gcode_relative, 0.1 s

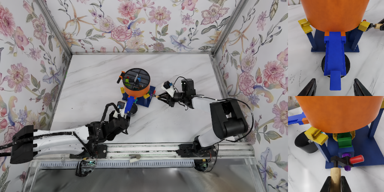R 294 -103 97, 25 86 -44, 92 -35 -16, 14. L 183 101 128, 81 -31 -50, -35 -94 2, 55. Camera -159 4 903, 50 -1 -87, -1 -100 0

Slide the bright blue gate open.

T1 G91 G1 X1.1 Y-0.3 Z0.7 A0.1 B0.0 C-0.2 S0.0
T2 G91 G1 X0.0 Y0.0 Z0.0 A0.0 B0.0 C0.0 S54.7
